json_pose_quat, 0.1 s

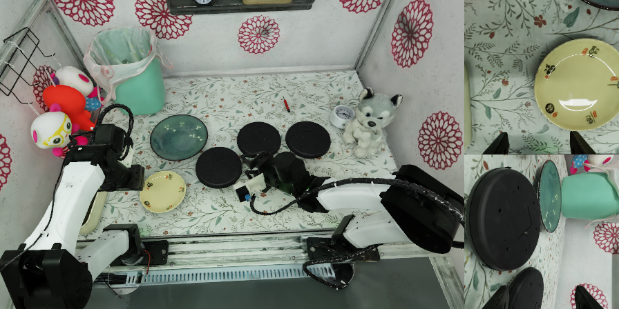R 232 -34 111, 60 69 -39, 35 21 91, 55. L 173 306 116, 24 1 -97, 1 -100 -1, 54. Camera -198 -1 832, 55 1 -84, -1 -100 -2
{"right": {"position": [0.232, -0.034, 0.111], "rotation": [0.161, 0.339, 0.762, 0.528], "gripper": 0.055}, "left": {"position": [0.173, 0.306, 0.116], "rotation": [0.004, -0.993, -0.005, -0.119], "gripper": 0.054}}

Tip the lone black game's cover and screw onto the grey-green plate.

{"right": {"position": [0.219, -0.028, 0.086], "rotation": [0.174, 0.288, 0.789, 0.514]}, "left": {"gripper": 0.055}}
